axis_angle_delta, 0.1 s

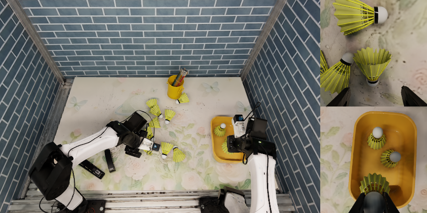R 229 -353 159, 48 -1 -88, 0 -100 1, 25. L 254 49 79, 15 -29 -95, -92 31 -24, 71. Camera -107 -22 926, 57 -2 -82, -2 -100 1

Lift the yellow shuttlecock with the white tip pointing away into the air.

right position: 0.1 -0.1 -0.1; rotation: 0.24 0.24 -0.94 0.7; gripper: 1.8
left position: 0.0 0.0 0.0; rotation: -0.11 -0.99 -0.13 0.1; gripper: 7.1
